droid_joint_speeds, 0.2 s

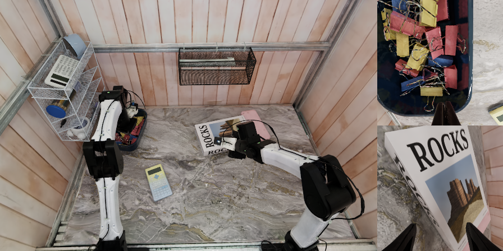R joints 21 100 61 -9 3 -62, 430 -149 87, 63 20 -75, 77 -22 60, 64. L joints 4 140 141 -84 0 22, 494 331 108, 11 2 -99, -31 -95 -5, 0. Camera -118 60 886, 64 -1 -77, -3 -100 -1

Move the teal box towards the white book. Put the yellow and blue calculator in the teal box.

[0.13, 0.21, 0.32, -0.28, 0.07, -0.29, 0.29, 0.01, -0.07, -0.14, 0.05, 0.00, 0.01, 1.00]
